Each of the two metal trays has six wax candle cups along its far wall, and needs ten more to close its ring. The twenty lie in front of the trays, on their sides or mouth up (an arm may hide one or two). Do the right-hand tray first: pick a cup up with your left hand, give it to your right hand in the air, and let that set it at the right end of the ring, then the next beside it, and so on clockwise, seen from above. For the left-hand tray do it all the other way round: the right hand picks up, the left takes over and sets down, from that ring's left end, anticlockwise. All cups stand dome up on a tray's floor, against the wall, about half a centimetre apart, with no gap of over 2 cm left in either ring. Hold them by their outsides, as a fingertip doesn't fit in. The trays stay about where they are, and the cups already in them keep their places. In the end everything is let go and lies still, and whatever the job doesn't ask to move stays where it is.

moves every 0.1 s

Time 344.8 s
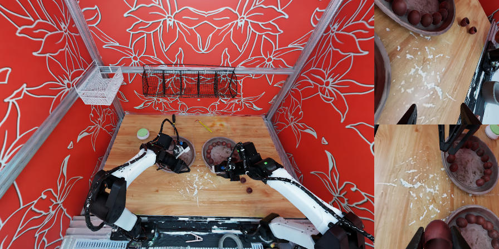C548 R534675331430569519493467594029 L500684338576565495548440436051

R457477510507491526500 L512472494499493470500
R462482508506490526500 L513470498499493469500
R465487506506490526500 L513470501500493468500
R469490505506490526500 L513470503501494470500
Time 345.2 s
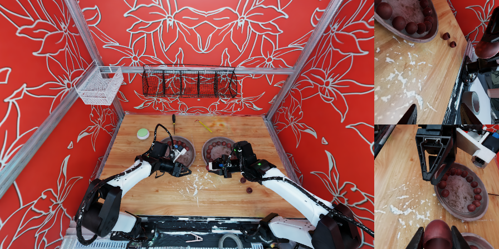C548 R525672333415550516495462592029 L502683334589545499538424447051

R472491503507489527500 L512470505502494471500
R475492502508489527500 L511468507504495473500
R478492502509489527500 L510468507506495474500
R485489502509492520500 L507469507508497480500
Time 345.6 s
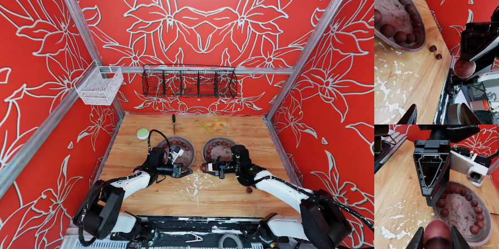C548 R519675334405531509496460592029 L504681334597526505525414455051

R489488501509494518500 L506472507508497482500
R491487501509495516500 L506476505507498484500
R493495500507495515500 L505481502506498485500
R494500500505496512500 L505482500506498486500
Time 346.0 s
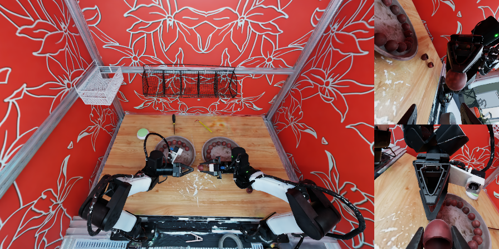C548 R516675335402517506497456590029 L506679336599514508516411458051

R496499499506496511500 L504480501508498487500
R497498499506497511500 L503480501508497488500
R498497499506498508500 L501481503509497490500
R499497498504499506500 L500483502509497493500
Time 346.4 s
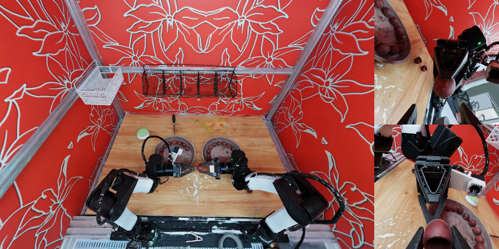C548 R515676335400510503498453588029 L507678335599506508509409459051

R500494499504500504500 L499485502509498495500
R501497499503500503500 L499488501508498496500
L499490501507498497500
R501503499 L499492501506498497500
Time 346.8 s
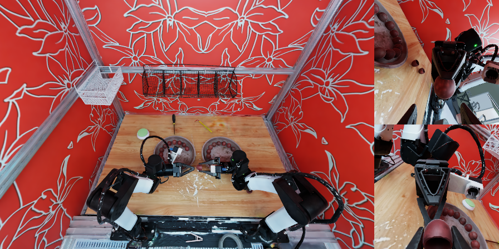C548 R515674334400506503499451587029 L507676336600503509507410456051

R501503499 L499494501505499498500
R500502500 L499495501504499499500
L500498500
hold
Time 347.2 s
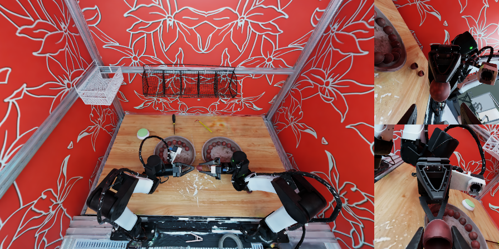C548 R515674334400506503499450587029 L507674336599502510506412454051

hold
hold
hold
L507499500501503500500
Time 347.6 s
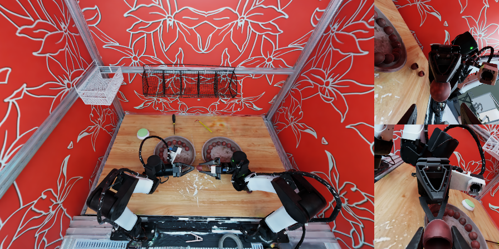C548 R515674334400506503499450587029 L507675336599502510506412453051

L512498500501504500500
L514498502501505500500
L514498505501504500500
L512500505500503500500
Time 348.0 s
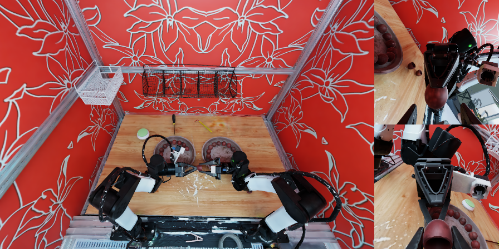C548 R515674334400506503499450587029 L510674335600501507504413452051

L511501504500503500500
L510501504500503500500
L510500505500503500491
L511499504500503500491
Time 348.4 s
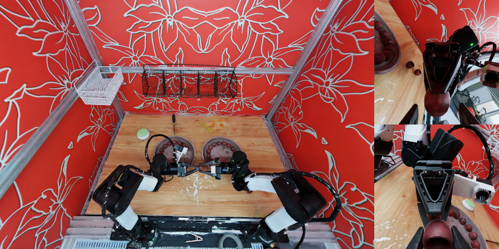C548 R515674334400506503499450587029 L513674335600501503503413452046

L510499504500503500494
L507500504
L504501505
L502501504
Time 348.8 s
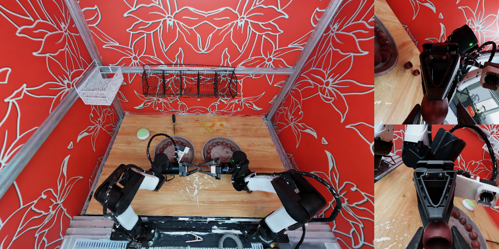C548 R515674334400506503499450587029 L515674335600501502502413451043

L502502504
L502502504
L502502504
L501501502
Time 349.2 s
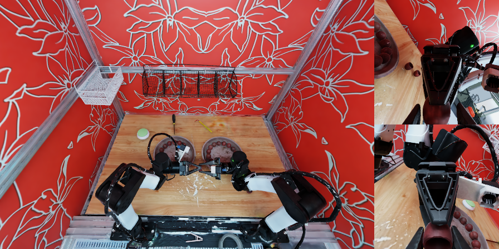C548 R515674334400506503499451587029 L515674336600501502502413451043

hold
hold
L500501500500500500481
L500500500500500500481
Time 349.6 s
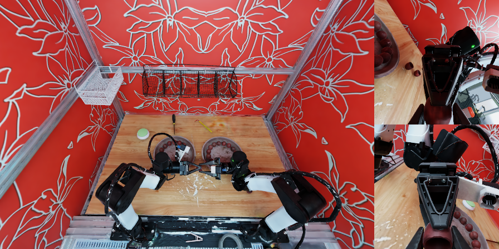C548 R515674334400506502499451587029 L515674336600502502502412452032

L500500500500500500490
L500499499501500499495
L500499499501500499495
L500499499501500499495
R500500500500500499523 L500499499501500499505
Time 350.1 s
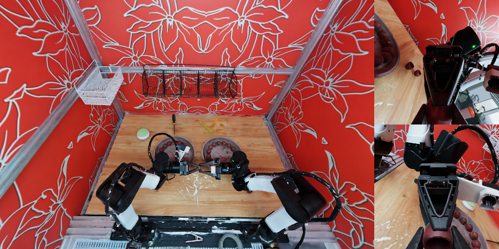C548 R515675334400506502499450587029 L515674336600502502502412452029

R500500500500500500523
R500499500500500500514
R500497500
R500497500
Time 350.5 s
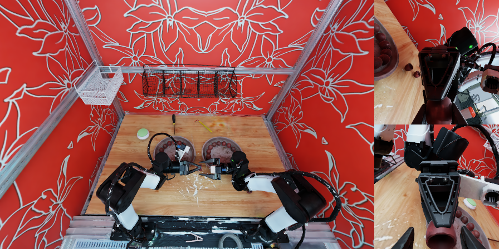C548 R515675334400507502499452588051 L515674336600500502501413450029

R500497500 L499502499
R501497500 L499502499
R501497500 L499503499
R507497500501502500500 L494503500498499501500
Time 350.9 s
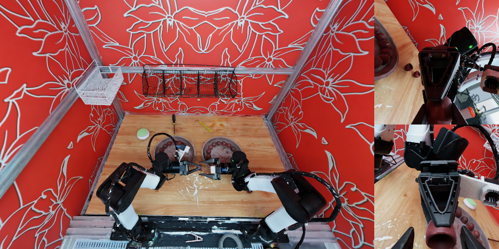C548 R515675334400507503499452588051 L515674336600500502501413451029

R512497501501504500500 L490502500498497501500
R516497500501505499500 L487500500499496502500
R519497502501506499500 L485496501500496502500
R516495502500505496500 L487491503502497506500
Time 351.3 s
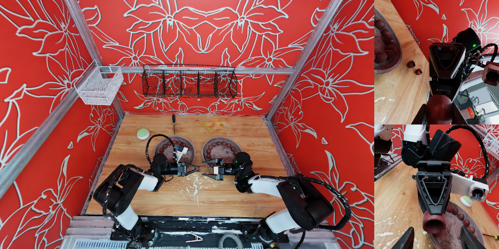C548 R519674334400507507502450587051 L512675336600502504504412453029

R513494501499504493500 L490492504503498509500
R513495501498503489500 L493496506502500514500
R515496502498502485500 L495499509502501517500
R521502503497503482496 L493506513501501520500
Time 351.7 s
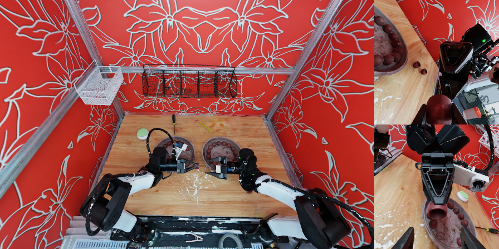C548 R523669334402515510501448585050 L511671338599513505514415449029

R527509501495503479500 L490513512500501523500
R536518497493503477500 L487520515500501526500
R542522495493502475500 L484523517500502528500
R546525491493501475500 L483527517500502529500
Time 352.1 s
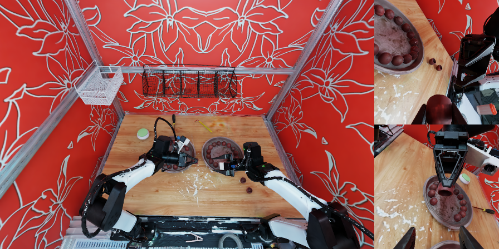C548 R533671337408535516495450586048 L510673345594533505531422446029

R547525488494500475500 L481532515499502529500
R540523485494499479500 L482530508498502525500
R540522485494498480500 L482527508499502524500
R541522487494498480500 L482523510500502523500
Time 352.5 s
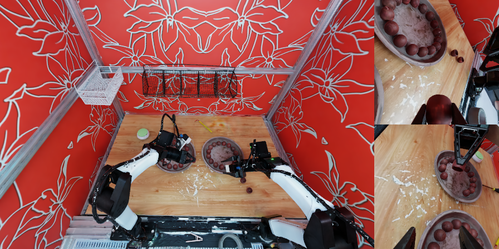C548 R546676336418555516487454588048 L507680350584554504547431446029

R538519490495499482500 L483518511500502521500
R539521490495499480500 L483518512501502522500
R540522489495499479500 L483519512501502524500
R534518491495499482500 L485516509500502521500
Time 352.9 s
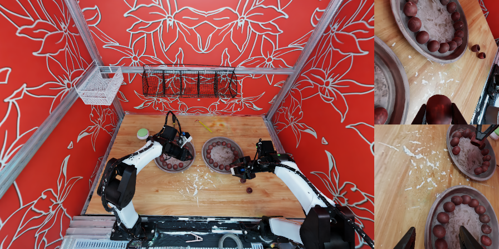C548 R558682335431570517479458589048 L505685357572569505559442444029

R534519491495500480500 L484517509500502523500
R536521492495501478500 L484518508500503526500
R537523493495502475500 L485519508500503529500
R537524495495502474500 L484520507500503530500
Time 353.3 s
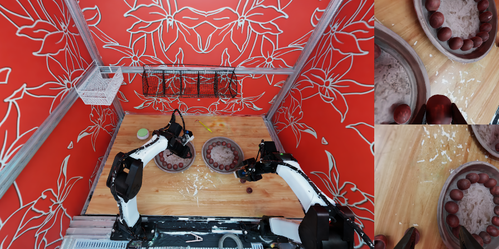C548 R568688334448584517472465590048 L503690362555583506569458441029

R532524495495503473500 L482519503500503531500
R527524495495503473500 L482518500500503532500
R518518494495502480500 L483512497499502524500
R514519494495503481500 L483510496499502523500
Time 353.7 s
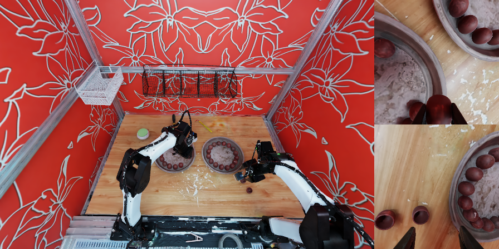C548 R575693334470594516466473590048 L502695364534594507576477439029

R513520494495504482500 L483509496498501522500
R511521494495505482500 L485508498499501522500
R509516495496505488500 L488505495498501517500
R508513496497505490500 L487504493498501514500
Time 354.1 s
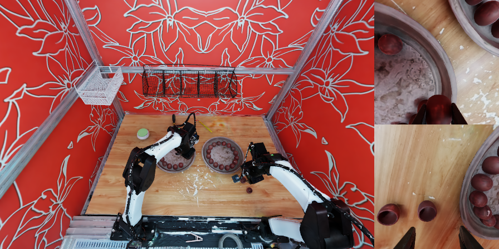C548 R577698334485598515464480591048 L501698364519598508577490437029

R506512497497504492500 L486502494498500512500
R504513496496503492500 L488503496498500511500
R504514495496503493500 L491503496498500511500
R504514494496503493500 L491504495498500511500
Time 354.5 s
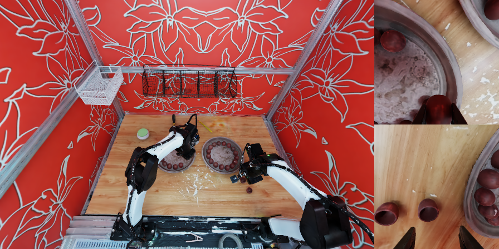C548 R578700334493599515464483592048 L500700365512599509577497436029

R503512494496502494500 L491502495497500510500
R502509495497502496500 L491500494497499508500
R502507495497502498500 L491498495497499506500
R502505495497502499500 L491497494497499505500
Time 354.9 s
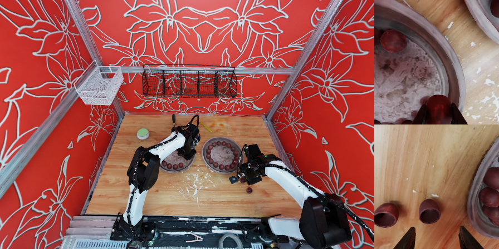C548 R578702334497599515464485592048 L500701365508599509577500436029

R501505494496501499500 L492497494497499505500
R500505494496501499500 L492497494497499504500
R500504494496500500500 L494498495497499504500
R500503494 L495500495498499503500
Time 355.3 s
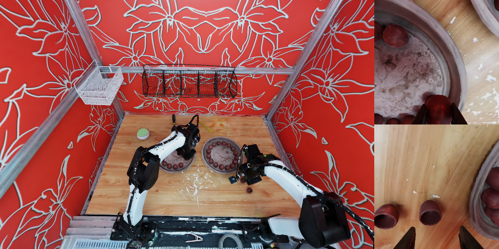C548 R578703334498599514465486593048 L499700364505600508577501437029

R501502495 L497500497
R500501495 L498501498
R500501497
hold
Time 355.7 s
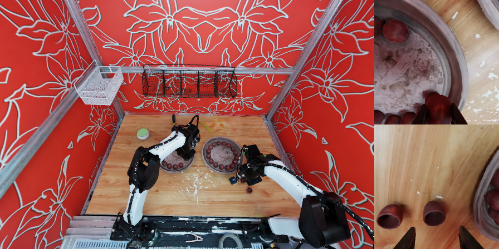C548 R579703333498599512465488593048 L498700363504600507578502437029

hold
hold
hold
hold
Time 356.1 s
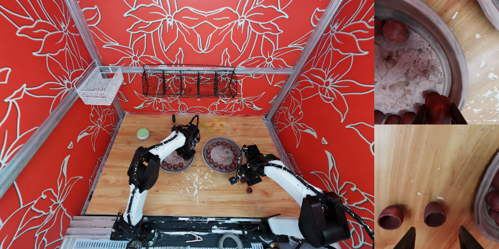C548 R578703333498599512465488593048 L498700363504600507578502437029

hold
hold
hold
hold
